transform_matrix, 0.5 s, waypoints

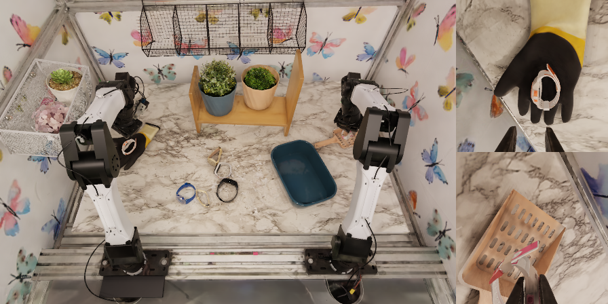R 447 -437 68, 6 -37 -93, -57 -77 27, 11. L 410 387 122, 12 34 -93, -45 -82 -35, 25. Camera -178 9 883, 55 2 -83, 0 -100 -2
right matrix: 0.817 -0.573 0.057 0.447 -0.517 -0.774 -0.365 -0.437 0.254 0.269 -0.929 0.068; gripper: 0.011
left matrix: 0.885 -0.451 0.119 0.410 -0.463 -0.820 0.336 0.387 -0.054 -0.353 -0.934 0.122; gripper: 0.025

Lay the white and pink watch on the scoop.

right matrix: 0.808 -0.585 0.076 0.455 -0.522 -0.769 -0.369 -0.449 0.274 0.259 -0.926 0.042; gripper: 0.007
left matrix: 0.879 -0.463 0.118 0.409 -0.474 -0.817 0.327 0.388 -0.054 -0.343 -0.938 0.121; gripper: 0.026
